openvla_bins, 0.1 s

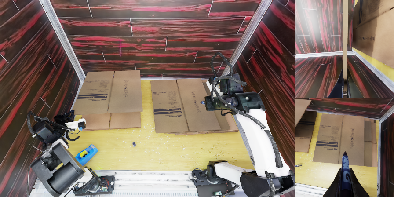R 296 21 711, -7 5 100, 99 -12 8, 18. L -421 79 812, 16 -66 73, 0 74 67, 5. Camera 874, -1 -61 -79

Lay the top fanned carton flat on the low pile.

128 128 128 128 128 128 0 125 128 128 128 128 127 0
